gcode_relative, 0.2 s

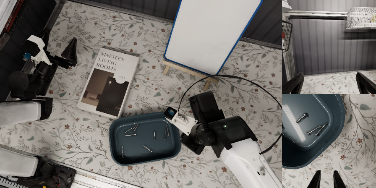R 255 -144 101, 8 10 -99, 93 -36 4, 21. L 421 338 229, 96 -13 26, -13 -99 -2, 90. Camera 136 -5 750, 31 8 -95, 27 -96 0

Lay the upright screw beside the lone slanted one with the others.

T1 G91 G1 X-4.7 Y45.9 Z-2.4 A-1.1 B0.0 C14.8 S21.4
